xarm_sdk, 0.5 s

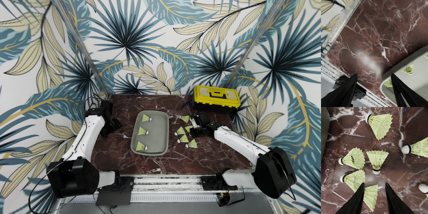R 290 -192 86, 36 8 -93, 23 -97 1, 45. L 261 344 159, 12 11 -99, 70 -72 0, 73. Camera -43 58 798, 62 -2 -78, -1 -100 2
right.set_servo_cartesian([290.0, -192.2, 85.8, 179.5, -21.5, 13.4])
right.set_gripper_position(399)
left.set_servo_cartesian([261.1, 343.8, 159.0, 179.9, -9.4, 44.3])
left.set_gripper_position(658)

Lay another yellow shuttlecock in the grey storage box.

right.set_servo_cartesian([295.1, -199.4, 90.5, 180.0, -24.1, 11.3])
right.set_gripper_position(410)
left.set_servo_cartesian([261.1, 343.8, 159.2, 180.0, -9.3, 44.4])
left.set_gripper_position(663)
